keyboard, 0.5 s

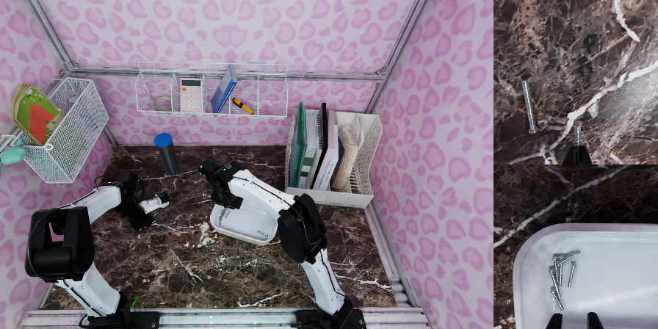R -56 775 467, -1 96 27, 95 9 -30, 18. L -353 843 418, 14 99 9, 63 -2 -78, 3. Camera 876, 1 77 64, 100 -1 0

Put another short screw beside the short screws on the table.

R> a2 f1 w1 L> a2 f1 s1 x3
